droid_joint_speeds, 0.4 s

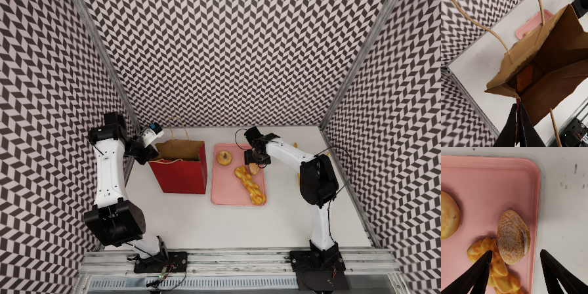R joints 28 121 97 -50 9 26, 429 -108 70, 31 -2 -95, 0 -100 2, 76. L joints 18 89 99 -80 29 57, 332 324 270, 42 -37 -83, -69 -72 -2, 2. Camera -131 62 879, 63 1 -78, -1 -100 -1

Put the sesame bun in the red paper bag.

[-0.02, 0.09, -0.02, 0.11, -0.01, -0.03, 0.20, 0.00, 0.00, 0.00, 0.00, 0.00, 0.00, 0.99]
